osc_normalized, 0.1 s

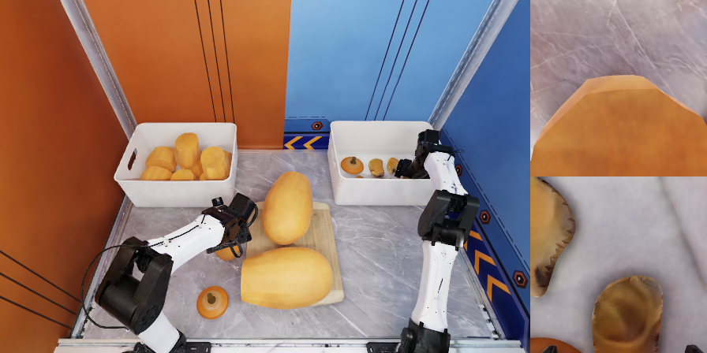R 567 -476 44, 36 -17 -92, -42 -91 0, 78. L 315 183 57, 39 15 -91, 34 -94 -1, 88. Camera -129 57 873, 65 1 -76, 0 -100 -1

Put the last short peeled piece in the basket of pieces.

[0.004, 0.015, 0.066, -0.015, -0.021, 0.019, -1.00, 0.005, 0.001, 0.025, 0.007, -0.009, 0.002, -0.24]
